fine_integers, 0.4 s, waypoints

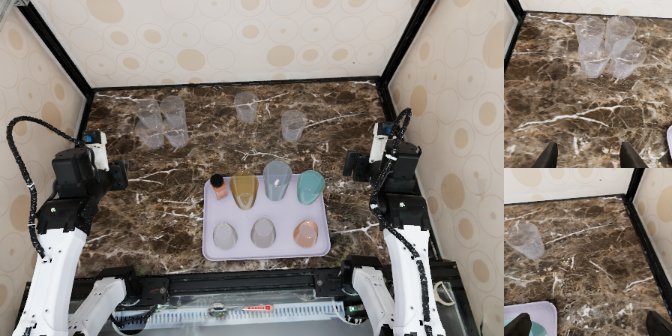R 278 -341 249, 81 -10 -58, -13 -99 0, 93. L 289 311 232, 77 0 -64, 2 -100 2, 49. Camera -101 -38 942, 46 -1 -89, -4 -100 -1
27836,-34058,24854,27339,-1740,14156,9273,28944,31077,23190,28324,400,13285,4928

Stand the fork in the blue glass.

27834,-34056,24838,27338,-1732,14148,9254,29564,31460,24904,27976,505,14510,4986
